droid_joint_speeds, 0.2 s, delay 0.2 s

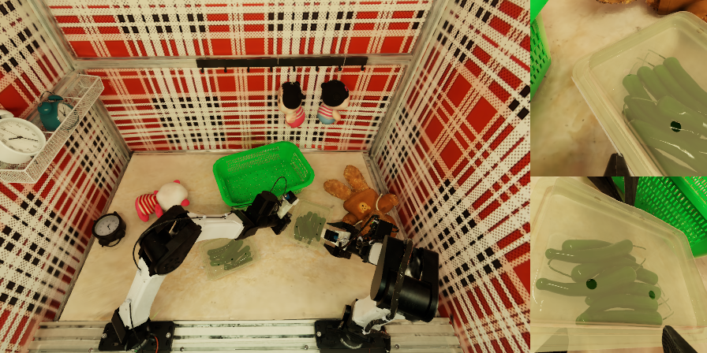R joints -24 87 24 5 -56 -88, 296 -282 54, 60 64 -48, 79 -37 50, 69. L joints -50 128 81 11 6 5, 371 -151 54, 43 -68 -59, -84 -54 0, 0. Camera -122 -65 877, 64 0 -77, -1 -100 -1

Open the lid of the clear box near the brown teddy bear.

[0.01, -0.10, -0.19, 0.46, -0.04, -0.08, 0.18, 0.00, 0.00, 0.00, 0.00, 0.00, 0.00, 1.00]
